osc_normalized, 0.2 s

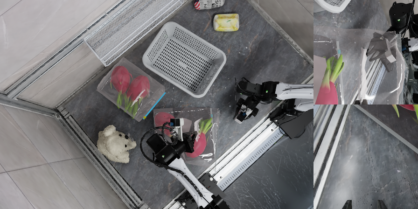R 133 -68 61, -23 70 -68, 97 19 -13, 28. L 228 159 214, -6 -87 -49, -47 -41 78, 2. Camera 305 304 1351, 11 -9 -99, -65 -76 0

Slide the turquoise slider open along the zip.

[0.001, -0.003, -0.001, -0.001, -0.005, -0.004, 0.40, -0.003, -0.001, 0.000, 0.004, -0.002, -0.003, 1.00]
